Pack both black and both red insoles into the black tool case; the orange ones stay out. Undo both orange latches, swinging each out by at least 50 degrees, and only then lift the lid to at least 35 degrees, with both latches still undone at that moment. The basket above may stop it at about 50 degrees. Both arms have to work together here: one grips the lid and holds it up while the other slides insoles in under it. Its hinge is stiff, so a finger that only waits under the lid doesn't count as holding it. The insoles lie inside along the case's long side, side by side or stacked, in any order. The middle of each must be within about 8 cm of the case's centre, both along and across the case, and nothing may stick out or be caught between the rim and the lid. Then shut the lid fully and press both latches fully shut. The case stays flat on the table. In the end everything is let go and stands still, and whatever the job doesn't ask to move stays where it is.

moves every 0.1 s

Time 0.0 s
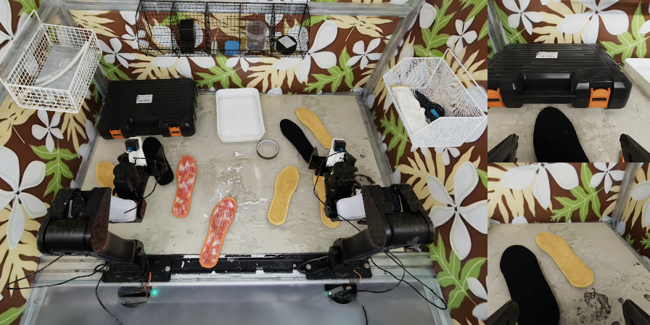C559 R581691380514521597599495487090 L425688379501517599600495500090

R499502502496499500500
R497503504493498499500
R494505509487495498500
R492503514483494498500
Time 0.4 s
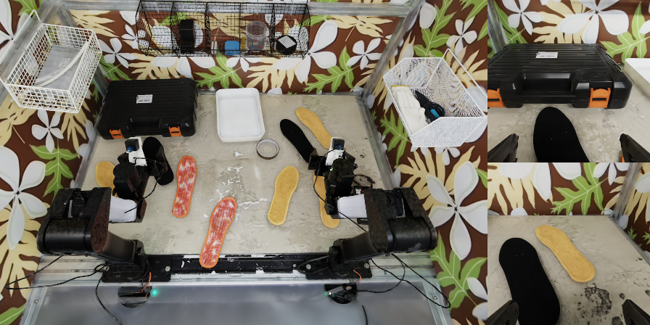C559 R580692381513529595599493489090 L425688379501517599600495500090

R490507515478492497500
R490514512474491497500
R490521508471491496500
R490524505470491496500
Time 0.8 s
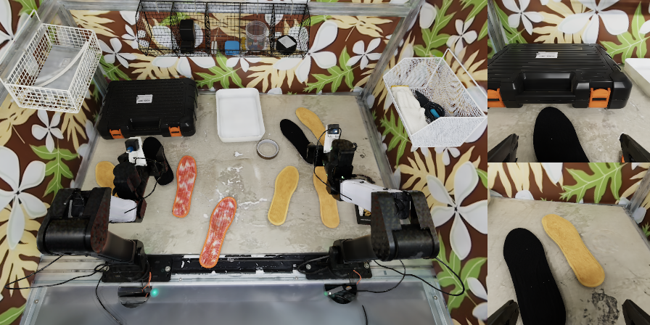C559 R577692387507546588599489498090 L425688379501517599600495500090

R489525504470491496500
R489526503470490497500
R488525502470490497500
R488522502470490497500
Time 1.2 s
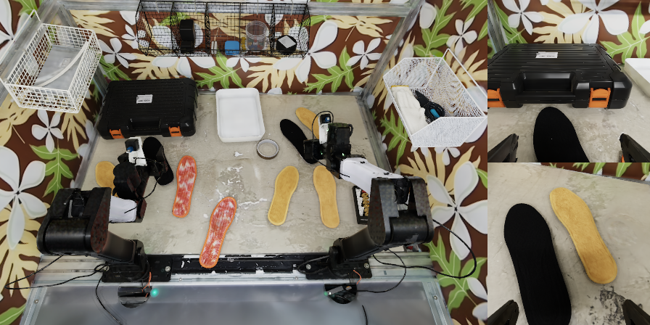C559 R575696392503567574599487508090 L425688379501517599600495500090

R488520502471490497500
R488520501471490497500
R487520499470490497500
R486519498470490497500
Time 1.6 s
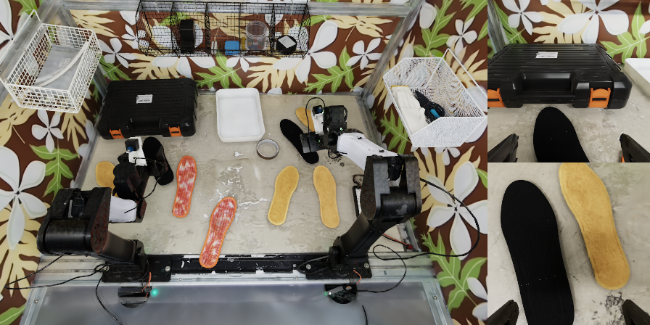C559 R573700397500583555597487518090 L425688379501517599600495500090

R486518497470490497500
R486518495470489497500
R486518494470489497500
R487517491471490498500
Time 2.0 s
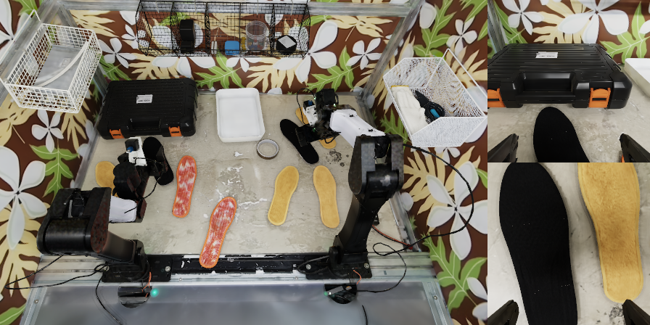C559 R570704402500594534595490529090 L425688379501517599600495500090

R489513487476492499500
R490511484478493499500
R491509484480493499500
R490508489481493499500
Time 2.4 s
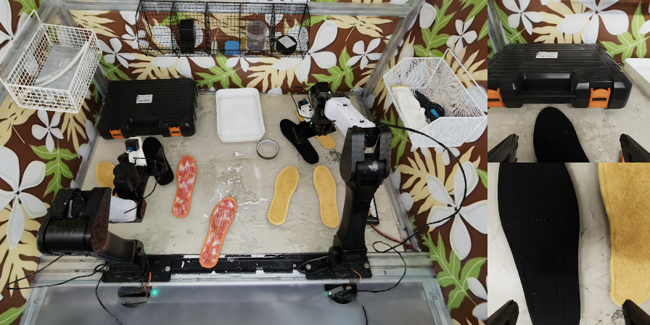C559 R569706403500598518593493535090 L425688379501517599600495500090

R490509490482493499500
R490509489481494499500
R490508488481494499500
R492507486484495499500
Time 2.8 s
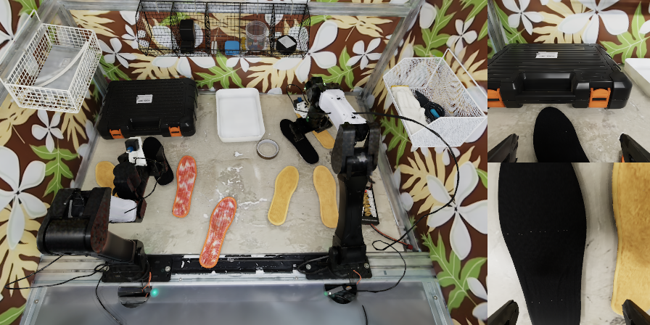C559 R567707407501600508592496539090 L425688379501517599600495500090

R494505482487496500500
R495504480490497500500
R495502485492497500500
R495502488494498500500
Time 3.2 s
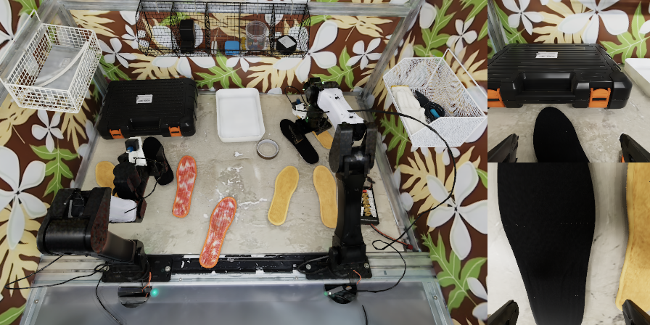C559 R567708404501600503591498540090 L425688379501517599600495500090

R495502489494498500500
R495502492495498501500
R497502495497499501500
R498502497
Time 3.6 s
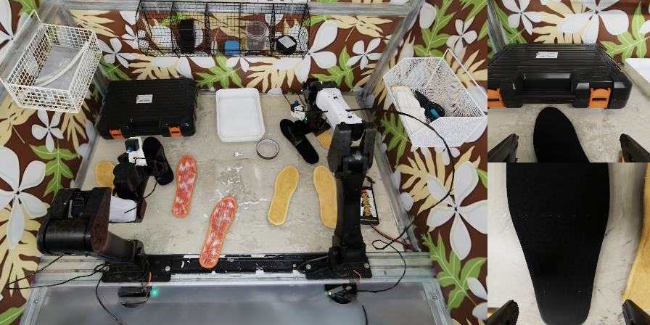C559 R566708402501600499591500542090 L425688379501517599600495500090

R500501498
hold
hold
R498508498 L501500502498498497491
R496515497 L502500504496495495491
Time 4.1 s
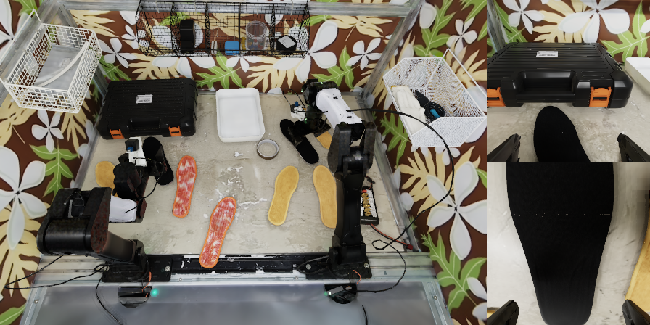C559 R566710401501600497591501542090 L425689379500518598600494501084

R496518498 L504500508492490490486
R495515502 L505496512491487487491
R497512506504500500500 L503498513489483484486
R498512507504501500500 L500504511486481483491
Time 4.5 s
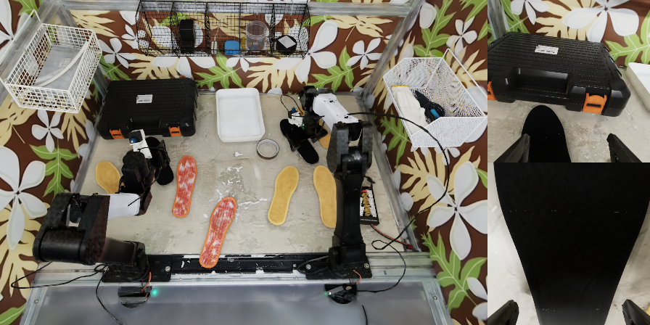C559 R565715400501600496590501543090 L429687384494525597598483510067

R499512506503501500500 L499509508483479482486
R499512506503501500500 L499509507483479482491
R500509505 L499508506483479482486
R500507503 L499509505483479482491
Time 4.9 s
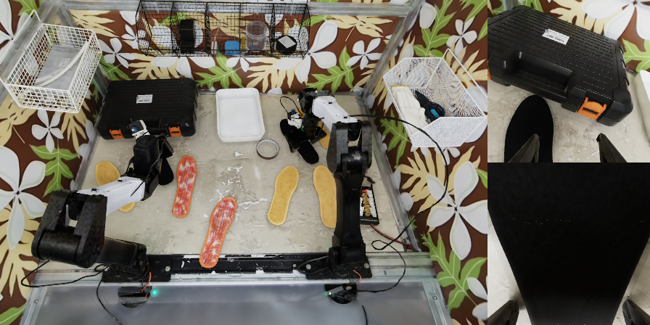C559 R565717400501600497590501543090 L431686388484539591590469529049

R500505503501501500495 L499513504482479482486
R500505503501501500495 L500517503481479483491
R500505503501501500495 L501518501480480483486
R500505502501501500495 L502516501481480483490
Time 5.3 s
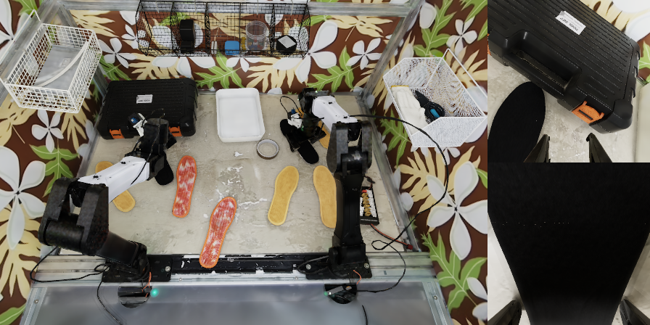C559 R565717401501600498590500543084 L432686393478555580577459549031

R500505502501501500495 L502514500481480483486
R500505501500501500495 L503513500481480483491
R500505499499501500495 L504514499481481484487
R500504499499501500495 L506514498481481483491
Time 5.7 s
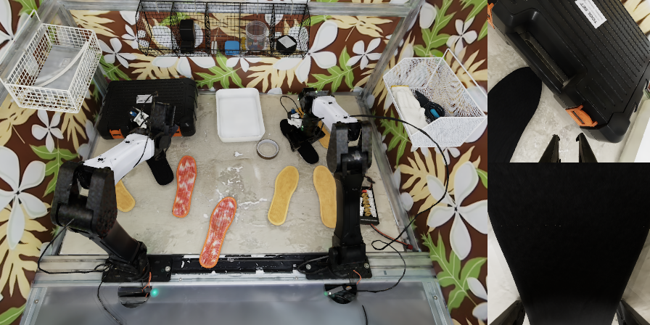C559 R564717401500600498590500543078 L434687397476569568559455567014

R500504499499501500495 L507515497480482483495
R500504499499501500495 L507514496480482482500
R500504499499501499495 L507513496480482482500
R500504499499501499495 L507513494479482482500
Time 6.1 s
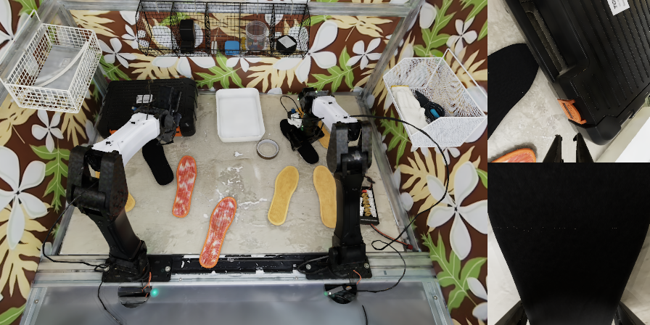C559 R564717401500600499590500543071 L438687402481581555540456580012

R500494499499501499495 L505513494479482482500
R501484499499500499495 L503514492479481483500
R501470499499500499495 L501513490478481483500
R501459499500500499495 L502513487479482483500
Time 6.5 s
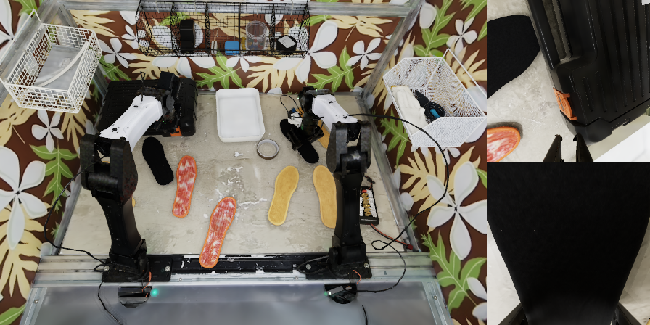C559 R564715401500600498591501542067 L441688405488591540519462591012

R501460499501500500495 L500512485482486487500
R501461497500500500495 L501513487483488489500
R501463495500500499508 L503514491484489490500
R501465497 L502512494486491492500
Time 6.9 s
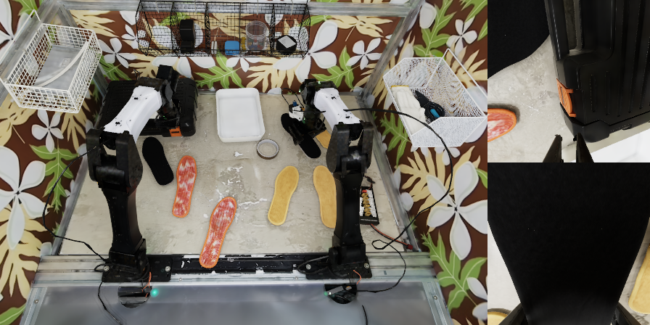C559 R564708402500600498591501542067 L442689406496595531505469595012

R501474496 L500515494488492494500
R501480495 L499515493489494496500
R501482497 L499515496491495498500
R501482499 L498514497492496498500
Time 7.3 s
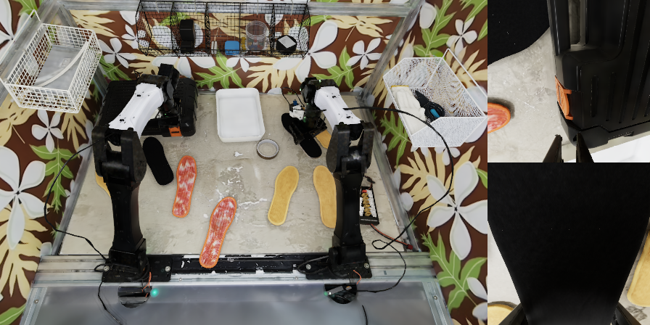C559 R564707401500600496591501542067 L443692408499596526500474596012

R501482500 L497513496493497499500
R500482500 L497512495494497499500
R500482501 L496512496494497500500
R501484501 L495513497494497500500
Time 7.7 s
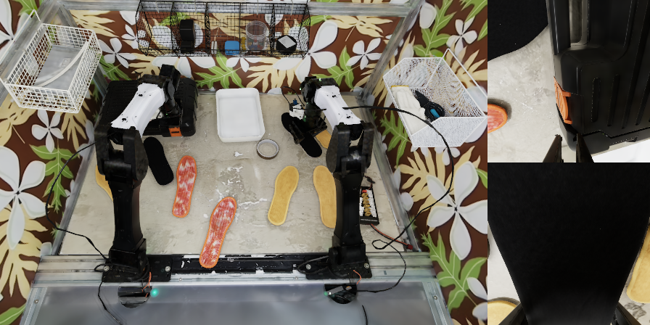C559 R564705401501600496591501542067 L444694409499597525499475597011

R501487501 L495512497495498500500
R501490501 L495510495495498500500
R501492501 L495508494495498500500
R501496501 L495508493495498500500
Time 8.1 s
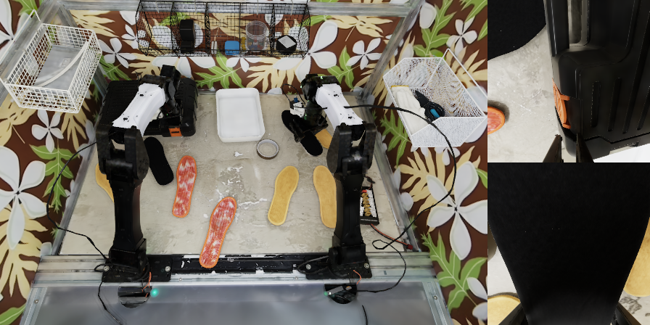C559 R564702401500600498591501542067 L444695409500597525499475597011

L495508493495498500500
L495508493495498500500
L496507494495498500500
L497506494496499500500
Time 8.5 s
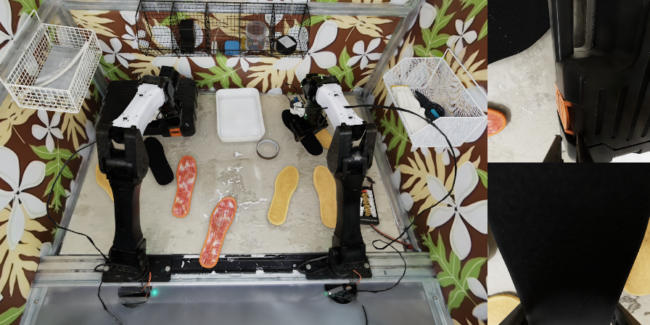C559 R564702401500600498591500542067 L443697409499598522497478597011

L499503496
L500499498
L500498499
hold
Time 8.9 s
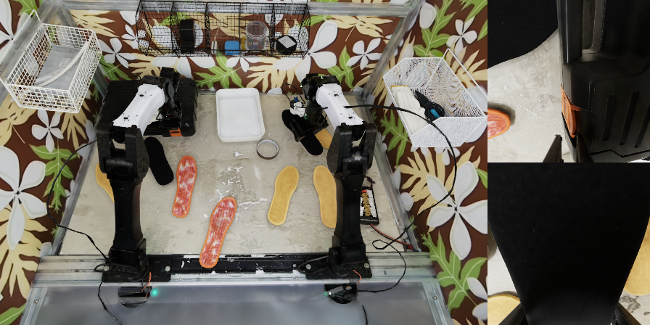C559 R564702401501600498591500542067 L443697408499598520497480598011

L500498500
L500498501
L500498501
L500498501
L500498501
L500498501
L500498501
R493500494500498500500 L499499502
R487498488500496500500 L499499502
R477496477499492500500
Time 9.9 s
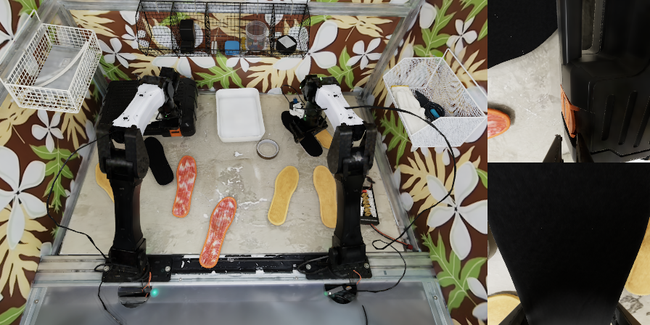C559 R563703399501600498590500543067 L442697408499598520497480598011

R468492472500490501500 L500500501
R474493480501492501500
R473494481501492501500 L500505502
R473497480501492501500 L500509503
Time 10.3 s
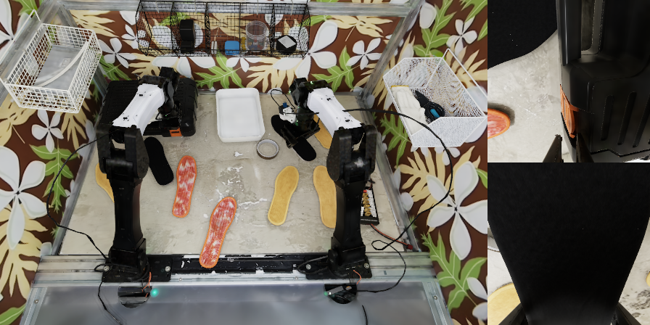C559 R554700392501600499586500551067 L442697408499598521497479598011

R471500474499491500500 L500512504
R464500472499490500500 L500514504
R461499475500490501500 L500517503
R462501476500491501500 L500520503
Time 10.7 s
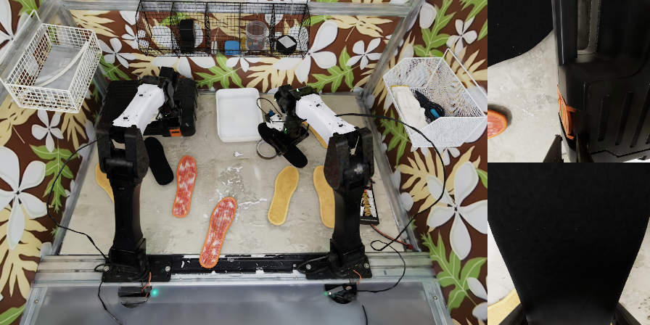C559 R543699384501600498579500561067 L442697409500598521497479598011

R462504478500490500500 L499519504498499501489
R460507480500489500500 L499518505499499501489
R460509482499489500500 L500516505
R459511483499489500500 L499518503
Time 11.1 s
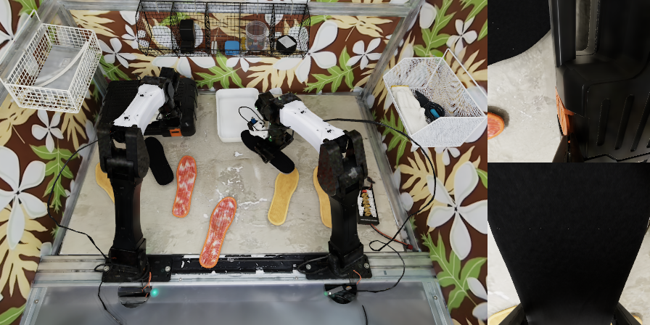C559 R530699377501600500571500571067 L442698410500598521497479598000

R460513484499490500500 L499519503
R461516487498491499500 L499520503
R460519488498491499500 L499525501498500501514
R459522489497491499500 L499530499498500501514
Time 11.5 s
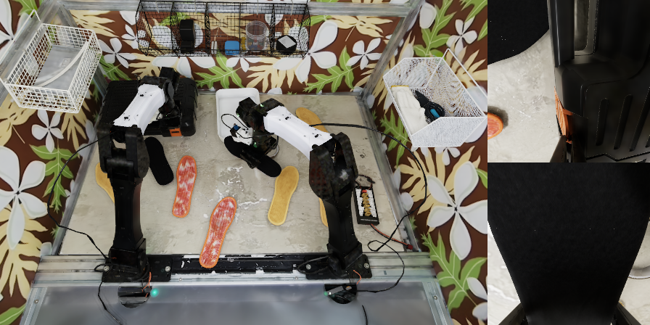C559 R517700373499600501562499578067 L442698409500598521497479598008

R471521490497493498500 L499531498498500501512
R474520491497493498500 L499528497499500501512
R477519492497492498500 L500527494499500502511
R478521494497493498500 L500526487499500502508
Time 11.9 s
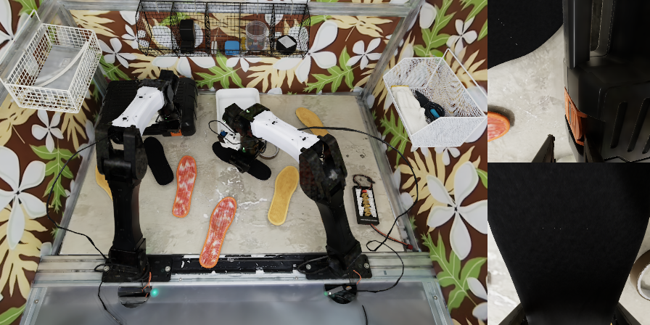C559 R508703371499600501556499583067 L442699407501598522496478598025

R481525492497495498500 L500524480
R487529493497497498500 L500527472497500502500
R490531495497498498500 L500529466495500503500
R495535495497499497500 L498529463492500503500
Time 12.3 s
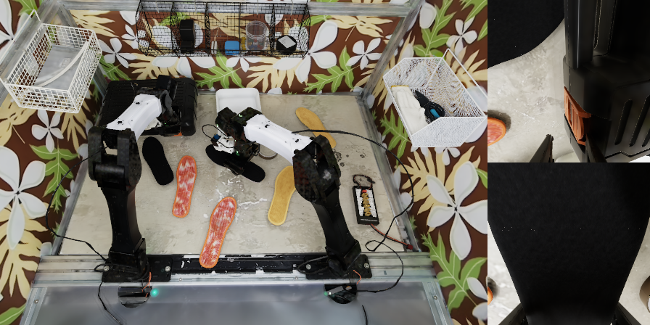C559 R503706370498600502553499585067 L442699406502595531496469595027

R498539494496500497500 L498530461489499504500
R500539493496500497500 L498520465487499504500
R500537495496500497500 L497509469487500504500
R499530496497499497500 L492495472487500504500
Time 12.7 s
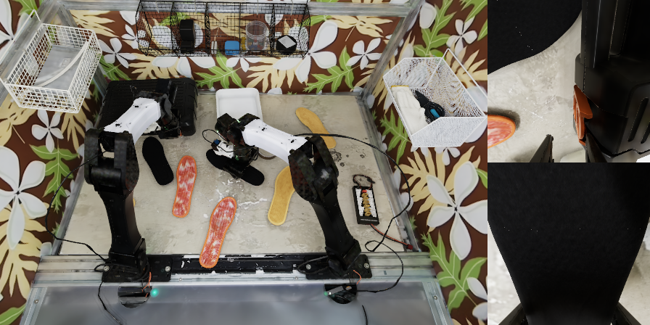C559 R503712370499600502554499584067 L442700402502596529495471596028

R499525496497499497500 L486482475488500504500
R500521494497499497500 L488479484492500503500
R501520493496499497518 L477483492496501507491
R502520492496499497518 L464493493496501511491
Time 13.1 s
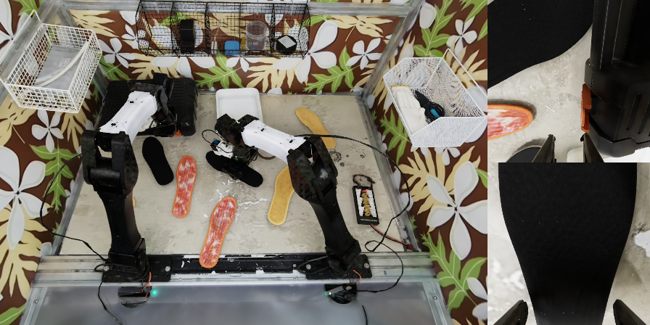C559 R503713371498600502554499584079 L439694399499597523495477597021

R502519492496499497511 L458497495496502514495
R502517493496500497500 L453496499497502515492
R501511495497500498500 L452497502498503516492
R500504498 L450501502498503516500
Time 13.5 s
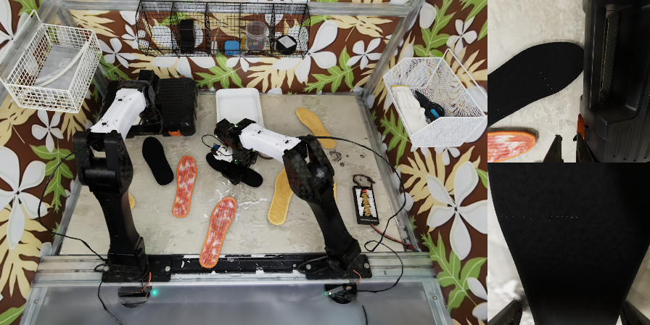C559 R503717369501600499553500585084 L425692399488597522496477597012

L462505500497503513500
R500494499 L462505501497503514500
R500487499 L460504503497503515500
R500480499 L454503505497503517500
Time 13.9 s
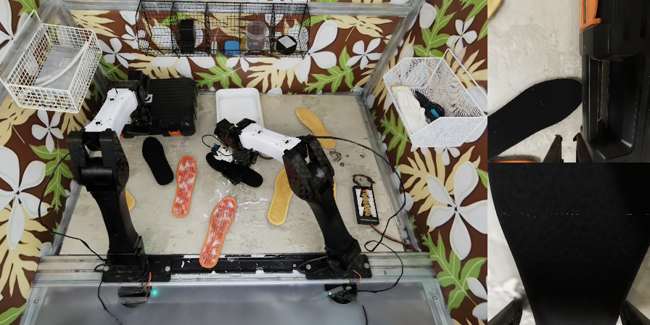C559 R504717369502600499553500585084 L414692399478595520499479598011

R500480500 L461503504498502514500
R501473502 L460502505499502514500
R505467502500501502500 L459502505499503513500
R506461503500502503500 L455503506499503514500
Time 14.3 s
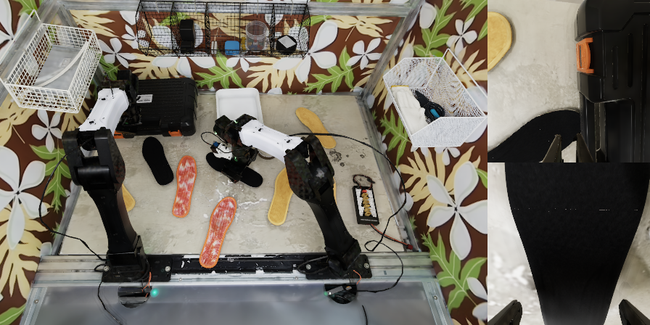C559 R503713369502600498553501585084 L402692400469593519501480598011

R506465503501502503500 L463504505499502511500
R511463504500504507500 L468506507499503511500
R515461507500506510500 L474507509499503511500
R517459508501508512500 L476507509499503511500
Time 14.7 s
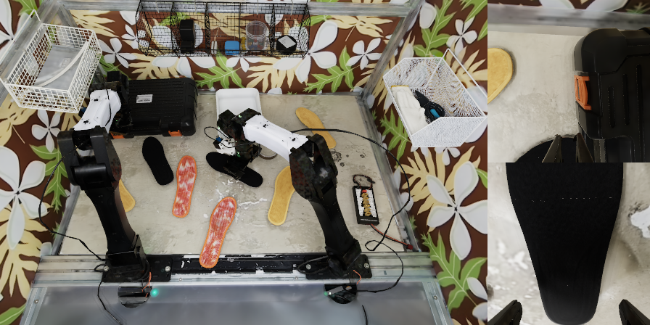C559 R506708370499600496557503582084 L393693401462591519503481598011

R516462507501507511500 L476507508499502510500
R509470502500504509500 L480504507499502508500
R506475501500503508500 L485505508500501507500
R505478499500502508500 L491506509500501506500
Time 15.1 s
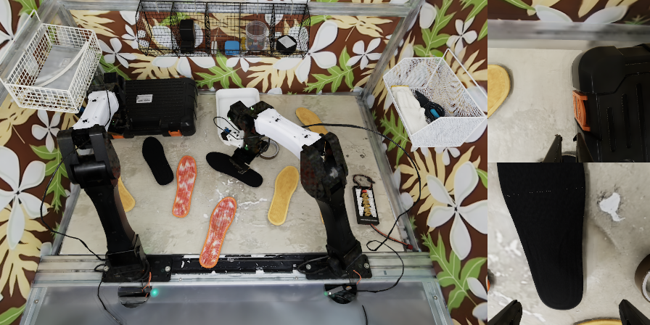C559 R510703372494600496561507579084 L388695402458589518504482598011

R506476500500503508500 L494508509500501505500
R507474502501503508500 L494509509500501504500
R507473504502503508500 L495508510500502504500
R506474503502503508500 L495507510500502504500
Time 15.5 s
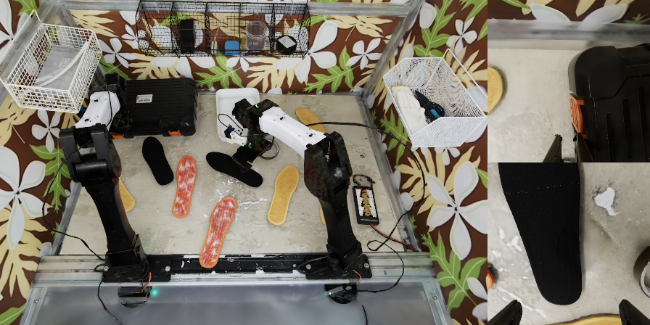C559 R512702372490599495563510577084 L388697404458589518505482598011

R504476501502502507500 L495505508500501504500
R502479501502501506500 L496504505500501504500
R501481500502500505500 L496502504500501504500
R501481500502500504500 L496502503500501504500
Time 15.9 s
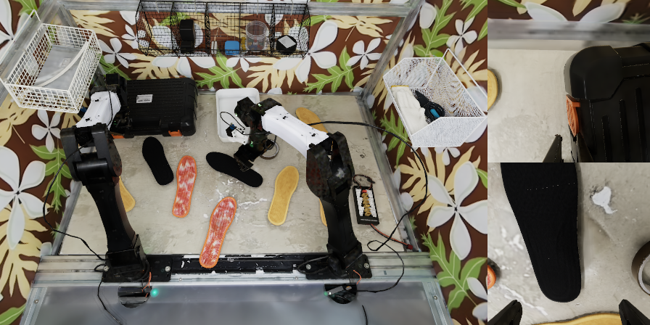C559 R512701372488599495563512576084 L387698405458589519505482598011

R502481501502500504500 L496502503499501504500
R502481501502500504500 L496502502499501504500
R501483501502500504500 L497502502499501503500
R500487501502500503500 L499502502
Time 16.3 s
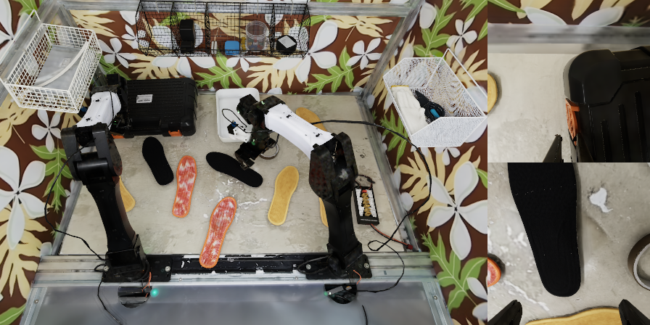C559 R513697372486599496564512576084 L386698405456588518506482598011

R499493501 L500501501
hold
hold
R499501501
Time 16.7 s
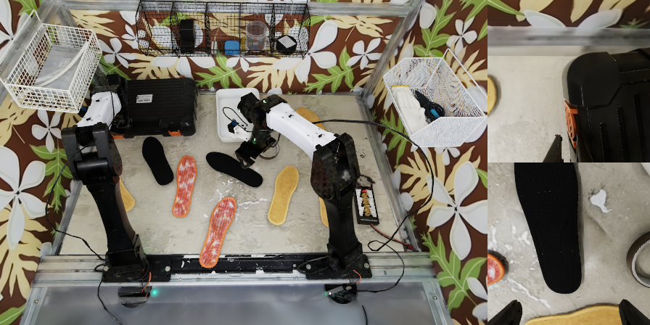C559 R513696372485599496563513576084 L386698405455587518506482598011

R499501502
R499501502
R500502501
R500503500
R500503500
R500503500
R500503500
R503503502499503503500 L502500501
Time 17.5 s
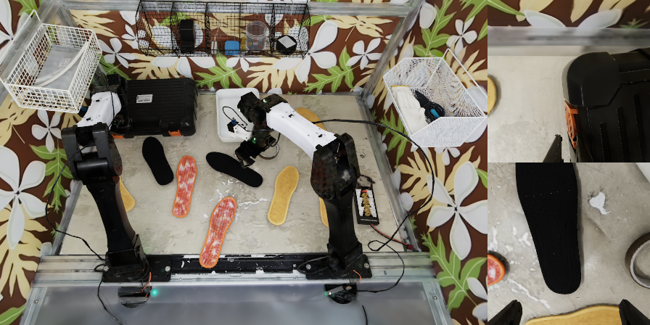C559 R512695372484599497563513576084 L386698405455587518506482598011

R505502504499505506500 L503500502
R510501508497510511500 L502500501
R512497511497514516500
R512490513498517520500 L500504502
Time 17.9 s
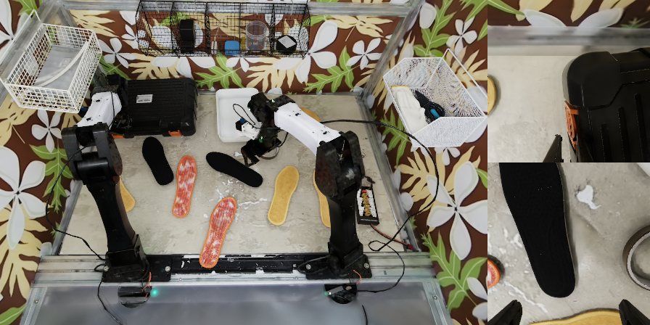C559 R517698375476597494569522569084 L386699405455587518506483598011

R509486514499518523500 L500510504
R506484514499517524500 L500513505
R504486514499517525500 L500515506
R503487514499517525500 L501516506500500499489
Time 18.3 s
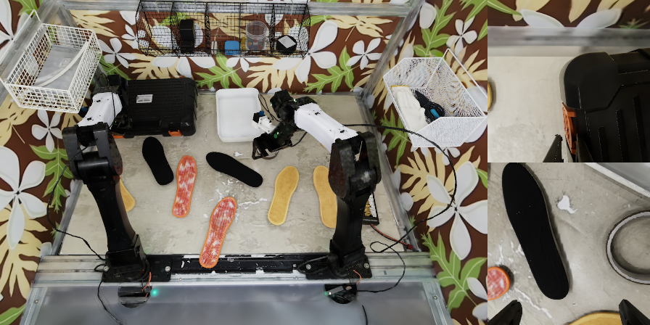C559 R523697379456590497575538554084 L386699407454587519506481598007

R504487514498517525500 L501517506500500499489
R504485516499518525500 L501519504
R504483517499518525500 L502521503
R504483517499517525500 L503527501498500498514
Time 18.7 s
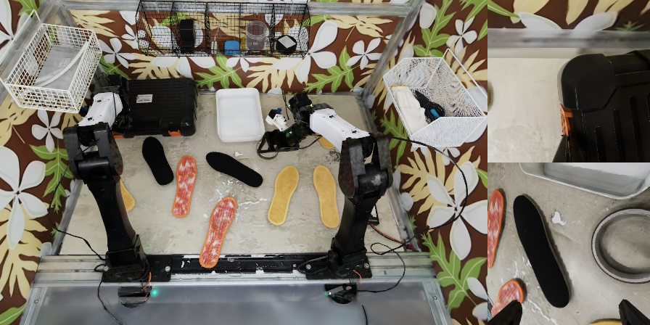C559 R528697383439579504574555537084 L385699407453586520506481598002

R504482518500517525500 L503533499498500497514
R505482518500517525500 L503532494498500497522
R506481517500517525500 L504523493500500497512
R507480519500517525500 L505507488502500497508
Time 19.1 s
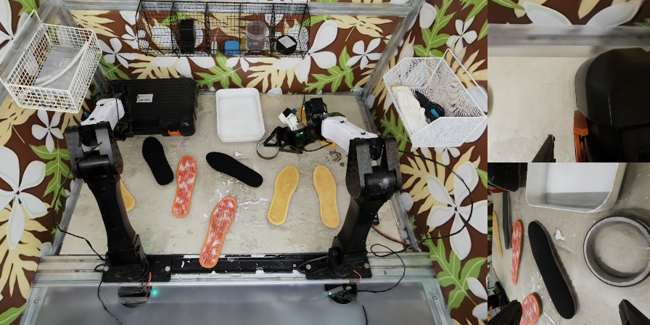C559 R532697387426566514567571521084 L384707404452586516505484599025

R507479520501517525500 L508502482503501496500
R508478520501517525500 L510502477502502496500
R509477520501517525500 L510504472499502496500
R510476521502517525500 L509502475499502496500
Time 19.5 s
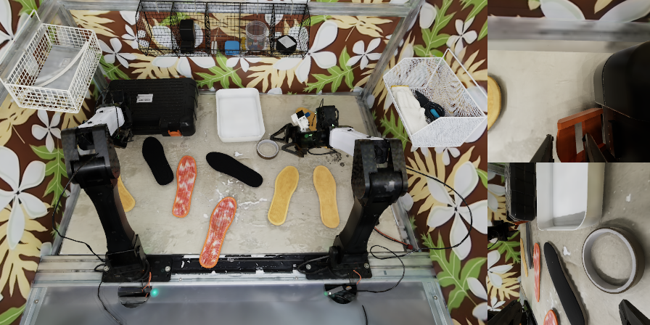C559 R536696391418550527553585504084 L385710398453586517505483598027

R510474522503517525500 L507497482501502497500
R511474522503517524500 L505480492503501497500
R511472523504517524500 L504469497503501498500
R512472523504516523500 L510457501502501498500
